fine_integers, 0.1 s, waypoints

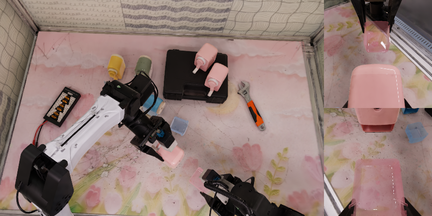R 133 -113 147, 40 55 -73, 81 -58 0, 54. L 227 16 178, -47 -67 -58, -81 58 -1, 54. Camera 77 22 911, 35 1 -94, 5 -100 0
13337,-11275,14722,-23590,-12096,-9238,5428,22665,1593,17783,10233,-19974,5380,5387

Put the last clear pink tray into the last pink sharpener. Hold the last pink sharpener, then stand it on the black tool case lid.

13296,-11290,14666,-23638,-12141,-9114,1316,22625,1680,17965,10378,-19858,5499,1268
